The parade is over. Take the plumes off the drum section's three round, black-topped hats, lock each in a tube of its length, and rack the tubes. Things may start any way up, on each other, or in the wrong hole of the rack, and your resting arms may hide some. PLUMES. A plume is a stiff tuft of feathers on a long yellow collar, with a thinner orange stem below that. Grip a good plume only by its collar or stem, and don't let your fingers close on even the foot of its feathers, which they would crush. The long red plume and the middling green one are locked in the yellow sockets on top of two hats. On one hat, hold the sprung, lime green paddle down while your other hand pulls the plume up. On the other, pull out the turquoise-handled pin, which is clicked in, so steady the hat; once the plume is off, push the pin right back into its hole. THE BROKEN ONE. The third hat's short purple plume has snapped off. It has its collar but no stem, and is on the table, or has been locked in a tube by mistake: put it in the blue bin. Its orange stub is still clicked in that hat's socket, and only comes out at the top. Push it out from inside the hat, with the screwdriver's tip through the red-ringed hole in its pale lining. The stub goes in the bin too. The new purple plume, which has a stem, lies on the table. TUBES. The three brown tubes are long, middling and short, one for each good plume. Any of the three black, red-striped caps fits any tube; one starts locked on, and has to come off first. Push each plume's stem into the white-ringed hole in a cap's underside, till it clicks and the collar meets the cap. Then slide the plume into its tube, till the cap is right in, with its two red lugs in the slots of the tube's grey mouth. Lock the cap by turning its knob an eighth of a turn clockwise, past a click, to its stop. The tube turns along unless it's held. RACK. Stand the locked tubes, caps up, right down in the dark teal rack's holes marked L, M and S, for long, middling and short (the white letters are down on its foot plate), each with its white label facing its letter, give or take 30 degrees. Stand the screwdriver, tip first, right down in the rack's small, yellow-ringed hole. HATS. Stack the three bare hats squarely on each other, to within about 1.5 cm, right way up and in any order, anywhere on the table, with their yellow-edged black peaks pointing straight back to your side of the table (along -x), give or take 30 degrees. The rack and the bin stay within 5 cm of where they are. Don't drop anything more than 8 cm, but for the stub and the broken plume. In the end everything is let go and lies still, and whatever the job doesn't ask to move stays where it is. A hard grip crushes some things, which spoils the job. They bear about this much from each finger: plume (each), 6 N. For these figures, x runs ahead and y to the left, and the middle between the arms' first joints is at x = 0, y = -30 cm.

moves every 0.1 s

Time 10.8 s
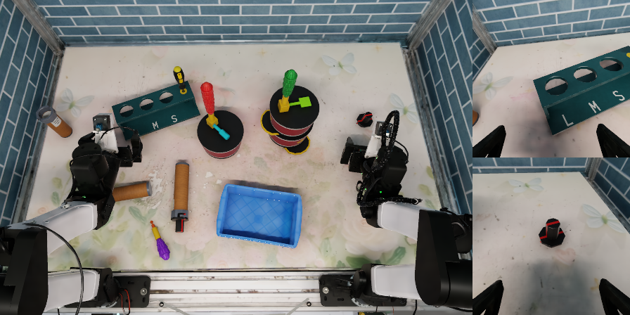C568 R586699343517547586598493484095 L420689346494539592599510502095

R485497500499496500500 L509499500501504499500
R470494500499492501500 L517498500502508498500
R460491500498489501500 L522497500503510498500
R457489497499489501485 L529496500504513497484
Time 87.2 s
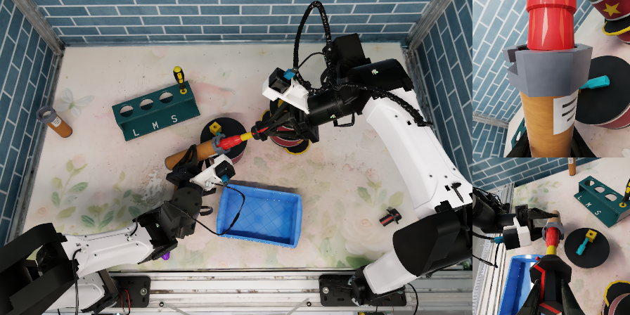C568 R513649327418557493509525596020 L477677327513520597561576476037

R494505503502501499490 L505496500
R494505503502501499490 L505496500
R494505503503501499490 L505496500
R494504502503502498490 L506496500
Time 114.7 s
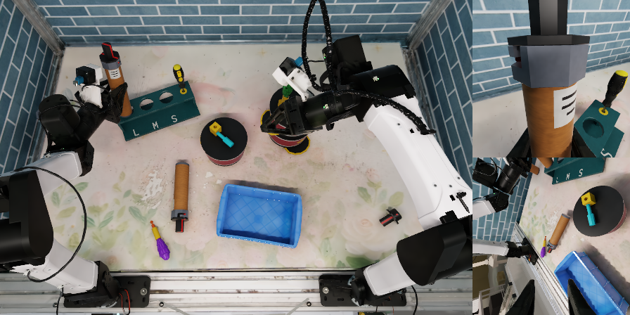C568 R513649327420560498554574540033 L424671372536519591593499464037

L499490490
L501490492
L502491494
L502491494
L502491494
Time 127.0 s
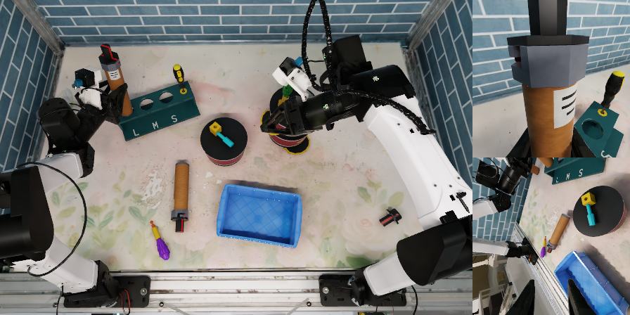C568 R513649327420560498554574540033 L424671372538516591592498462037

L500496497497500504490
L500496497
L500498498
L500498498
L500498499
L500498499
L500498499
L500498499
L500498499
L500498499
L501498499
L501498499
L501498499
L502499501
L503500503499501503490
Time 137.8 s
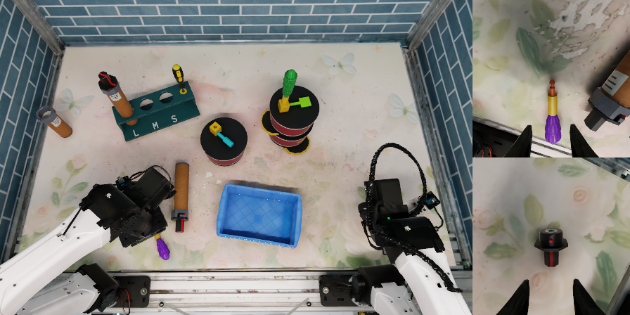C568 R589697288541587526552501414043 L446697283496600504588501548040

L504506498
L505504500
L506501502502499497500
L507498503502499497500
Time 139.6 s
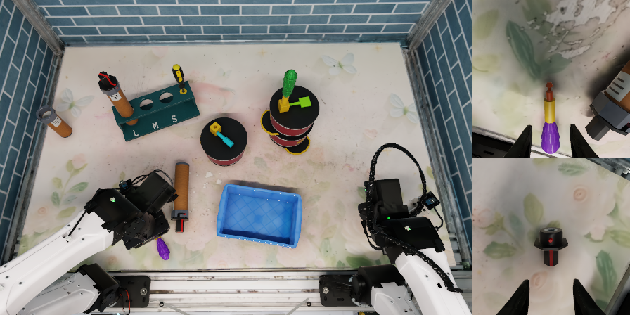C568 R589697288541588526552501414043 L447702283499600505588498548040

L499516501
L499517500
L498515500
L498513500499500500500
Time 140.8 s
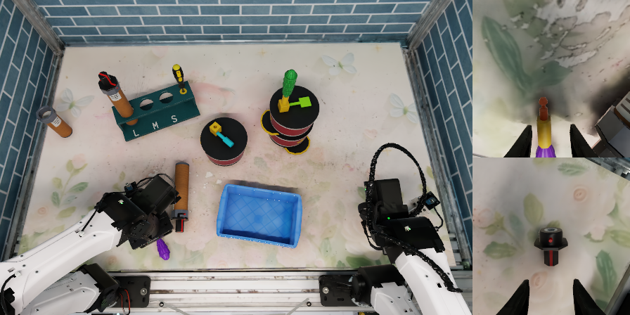C568 R589697288541588526552501414043 L448709284501600506587497549040

L495505497
L495505497
L496504497
L498503498
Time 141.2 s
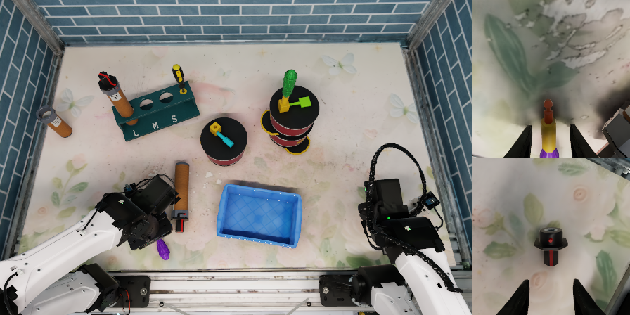C568 R589697288541588526552501414043 L447710284499600504587498549040

hold
hold
hold
hold
L500500500500500500480
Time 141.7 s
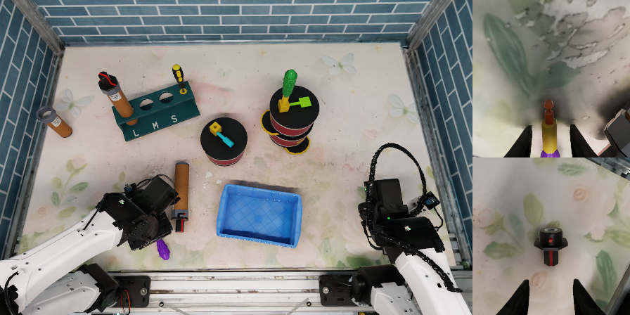C568 R589697288541588526552501414043 L447710284499600504588499548035

L500500500500500500480
L500500500500500500489
hold
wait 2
L500500500500500500492
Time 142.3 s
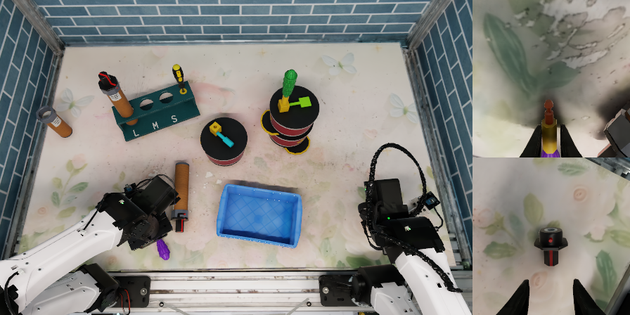C568 R589697288541588526552501414043 L447710284499600504588499548018

L500500500500500500492
hold
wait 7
R500501500 L500493500
R500501500499500501500 L500487501
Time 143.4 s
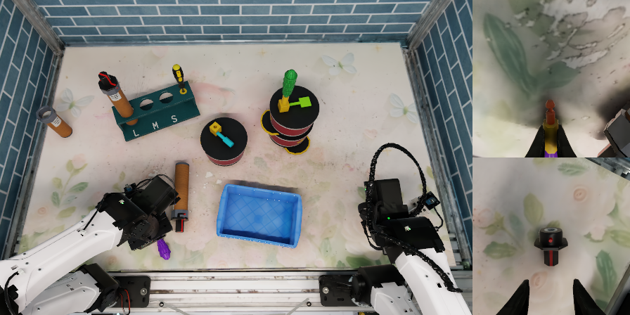C568 R589697288541588526552501414043 L447710283499600504588499548013

R499502500 L500483501
R499502500498501501500 L501480502
R499502501 L502481502
R499502501 L501484501
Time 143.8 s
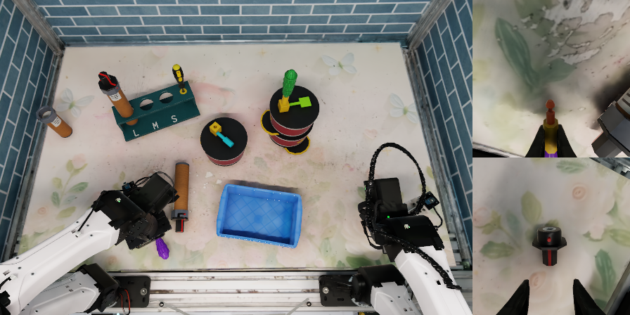C568 R589698287541588524551499414043 L447706284499600504588499548013

R500503502 L501488501
R502504503 L501491501
R503507504 L501492502
R502507504 L502492502
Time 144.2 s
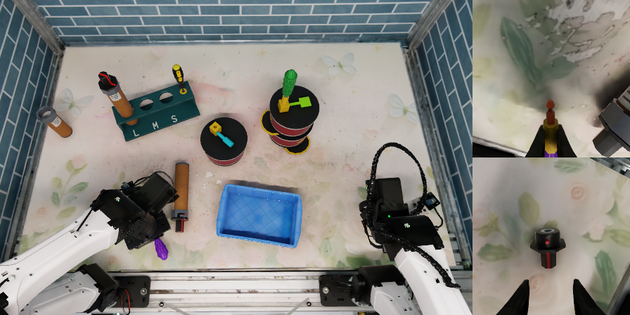C568 R590699287541588523550500413043 L446705283498600503588500548013

R500505504 L502492503
R499502504 L502494503
R499501503 L501497502
R500501502 L500499500
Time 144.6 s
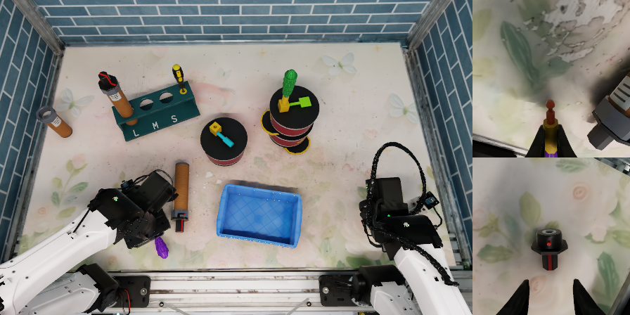C568 R590700288540588524551500414043 L447704284499600504588499548013

R500501501
hold
hold
hold
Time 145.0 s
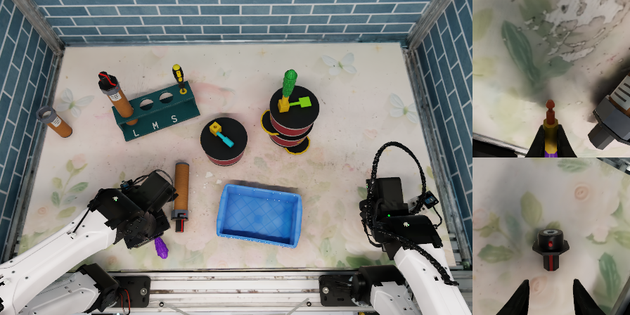C568 R590700288540588524551500414043 L447704284499600504588499548013

hold
R503508502
R506515504500500501500
R506514504
R505511507
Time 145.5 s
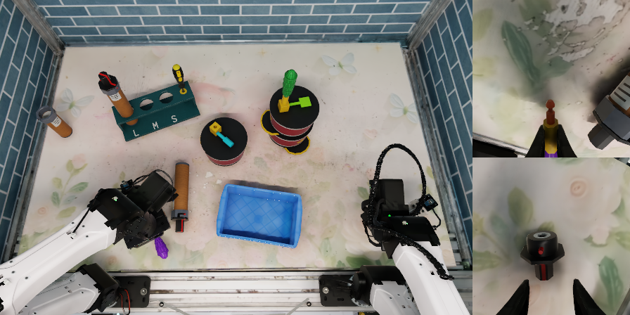C568 R592704288540589521549498413043 L447704284499600504588499548013

R503508511503498501500
R504509510502498500500
R503509508
R503507508503498500500
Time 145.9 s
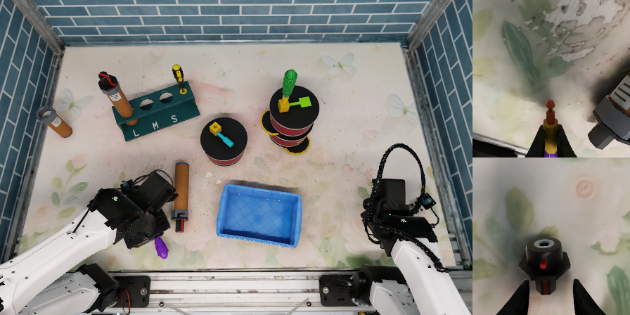C568 R593708289539590521550498414043 L447704284499600504588499548013

R503505508503499500500
R503504507
R502503508
R502503506
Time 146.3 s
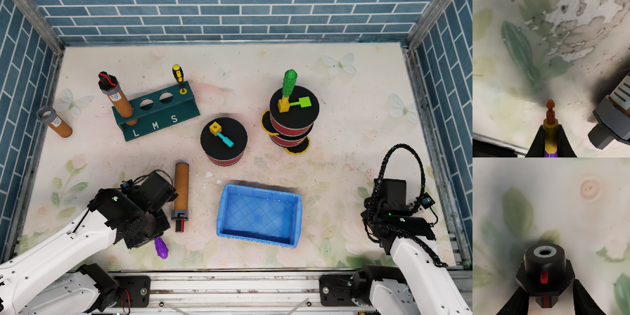C568 R594710290539589521551498414043 L447704284499600504588499548013

R501502505
R501501503
R500501502
hold
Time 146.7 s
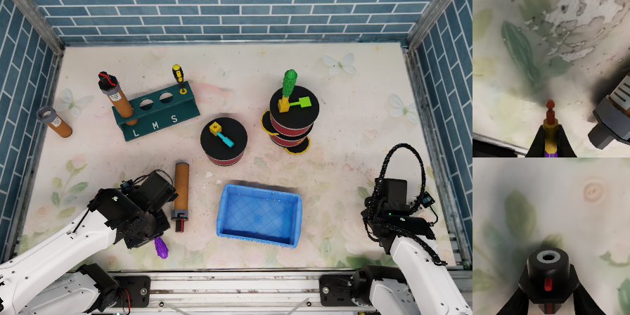C568 R594710291540589522551499414043 L447704284499600504588499548013

hold
hold
R500501500500500500493
R500501500500500500493
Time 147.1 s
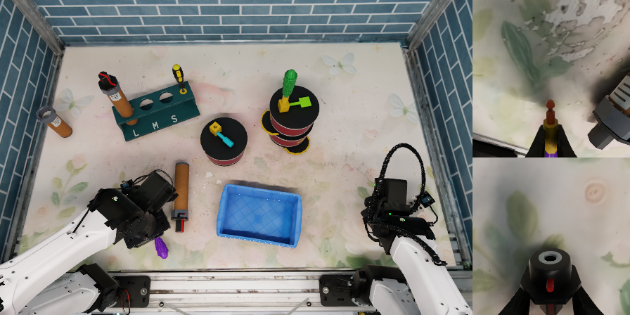C568 R594710291539589523551500414039 L447704284499600504588499548013

R500500499500500500486
R500500499499500500486
R500501498499500500486
R500501498499500500486
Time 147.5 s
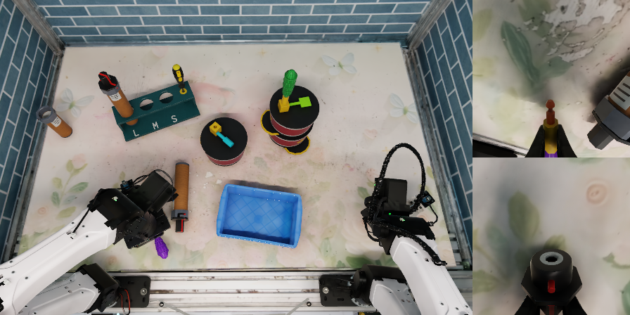C568 R594710292539589524551500414021 L447704284499600504588499548013

R500500498499500500487
R500501498499500500488
R500501498499500500493
R500500498499500500493
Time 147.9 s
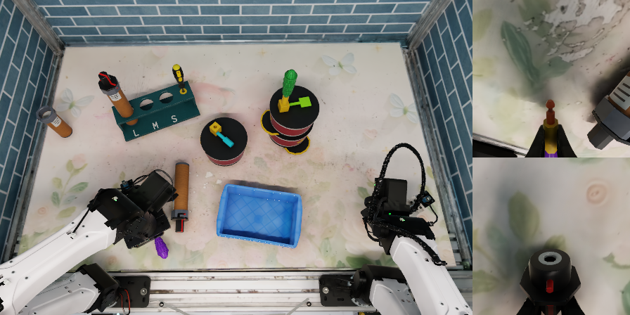C568 R594710292539589524551500414020 L447704284499600504588499548013

R500500498499500500493
R500501498
R500501498
R500500498
R500500498
hold
R500488499
R500475499
R498472508497493500490 L504492506504507502500
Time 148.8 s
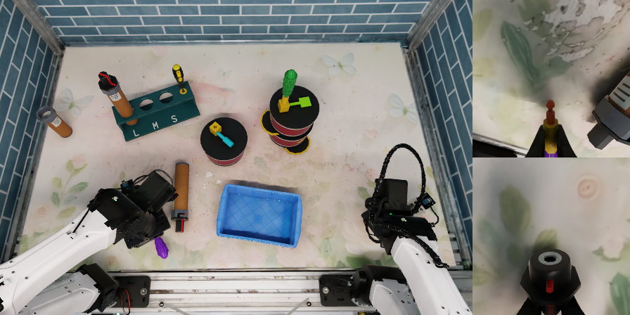C568 R594709289539590520552497414020 L447703284499600504588499548013

R497472521497485500490 L508484512508513504500
R495478527495479499490 L510478518511518506500
R493482528494476499490 L509477519512520509500
R490482529496474499490 L505480518512521512500
